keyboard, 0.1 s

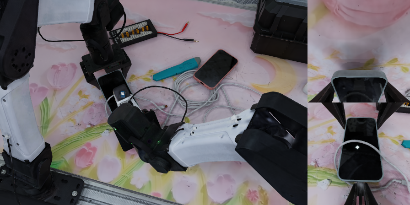R -68 678 367, -31 63 71, 89 -7 45, 9. L -127 677 492, 10 99 -8, 91 -6 42, 74. Camera 720, -1 85 52, 100 1 0

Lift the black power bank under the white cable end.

R> k1 j2 x9 L> x42
